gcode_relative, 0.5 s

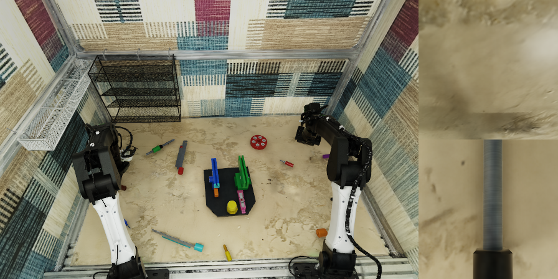R 538 -393 46, 39 -21 -90, -42 -91 3, 18. L 365 441 42, -24 9 -97, -32 -95 -1, 12. Camera -147 70 872, 65 -2 -76, -4 -100 -1

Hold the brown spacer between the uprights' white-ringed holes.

T1 G91 G1 X-33.9 Y18.4 Z47.8 A1.9 B8.9 C24.4 S4.4
T2 G91 G1 X56.4 Y-70.5 Z58.6 A13.2 B-16.7 C5.6 S0.0
